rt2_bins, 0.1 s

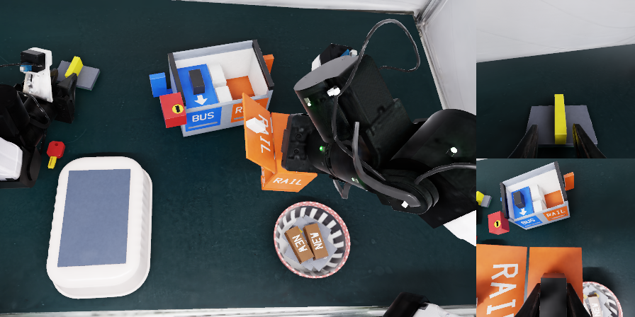R 256 -135 249, 58 16 -80, 0 -98 -20, 22. L 512 273 39, 95 -24 -21, -25 -97 -3, 33. Camera 1 2 714, 43 -10 -90, -5 -99 9

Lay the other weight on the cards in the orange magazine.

0 128 128 128 128 128 128 255 130 127 127 127 128 128 157
